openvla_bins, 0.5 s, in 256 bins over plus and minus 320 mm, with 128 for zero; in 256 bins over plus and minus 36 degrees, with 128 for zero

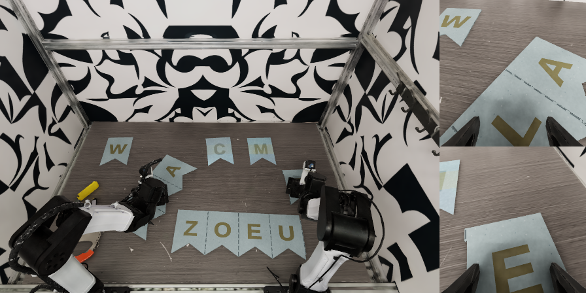R 326 145 996, 13 -23 96, 98 15 -10, 77. L -258 162 951, -15 -23 96, 99 -10 13, 76. Camera 882, 1 -63 -78

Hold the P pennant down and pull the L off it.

128 128 128 128 128 128 210 128 128 128 128 128 128 208
